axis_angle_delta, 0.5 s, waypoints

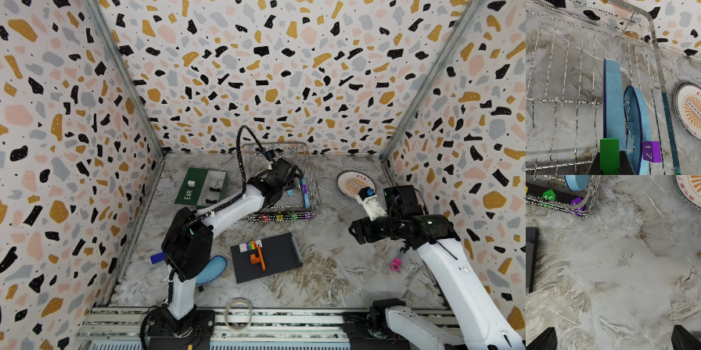R 238 -259 211, 46 16 -87, 34 -94 0, 82. L 436 -17 203, 75 -25 -62, 4 -91 42, 10. Camera -110 67 870, 64 -1 -77, 1 -100 2

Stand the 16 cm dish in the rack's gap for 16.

right position: 0.0 0.0 0.0; rotation: -0.29 -0.93 -0.23 0.1
left position: 0.1 0.0 -1.9; rotation: 0.98 0.04 0.17 0.6; gripper: 0.0
